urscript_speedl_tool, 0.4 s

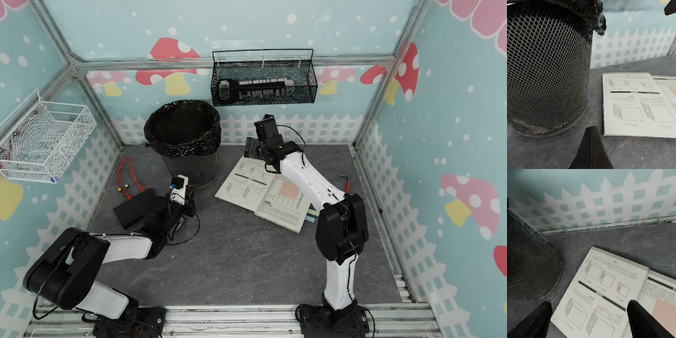R 20 651 619, -22 65 73, 97 25 6, 70. L -212 739 499, 37 20 91, 93 -1 -38, 0. Camera 882, 0 78 63, 100 0 0

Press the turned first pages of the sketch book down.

speedl(in_tool([-0.065, 0.086, 0.031, -0.25, -0.36, 0.15]), a=5) # right
rq_move(28) # right
speedl(in_tool([0.006, 0.113, 0.065, -0.40, -0.18, 0.14]), a=5) # left
rq_move(255) # left
